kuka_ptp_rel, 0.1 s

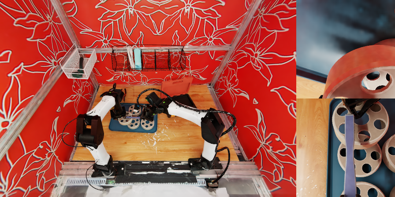R joints 47 105 85 -34 -22 -28, 282 81 151, 10 65 -75, 99 -15 0, 12. L joints -12 101 80 -70 0 -27, 314 240 99, 0 0 -100, 26 -97 0, 41. Camera -143 45 865, 64 -2 -77, -5 -100 -2

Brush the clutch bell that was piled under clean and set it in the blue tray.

R: PTP_REL {A1 -0.07, A2 -0.80, A3 -1.18, A4 -0.22, A5 -0.15, A6 0.04}
R: GRIP(0.0)
L: PTP_REL {A1 0.07, A2 -0.11, A3 -0.13, A4 0.04, A5 0.00, A6 0.30}
L: GRIP(20.3)
